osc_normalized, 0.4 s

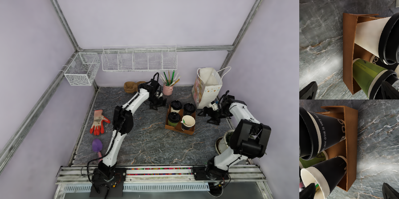R 318 -322 117, 24 50 -83, -25 -79 -55, 92. L 410 -36 116, -5 -54 -84, -21 -81 54, 92. Camera -117 50 866, 63 1 -77, -1 -100 -2

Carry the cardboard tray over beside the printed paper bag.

[0.001, -0.004, 0.002, 0.003, 0.002, 0.001, -1.00, 0.007, 0.002, -0.009, 0.004, 0.003, 0.008, -1.00]
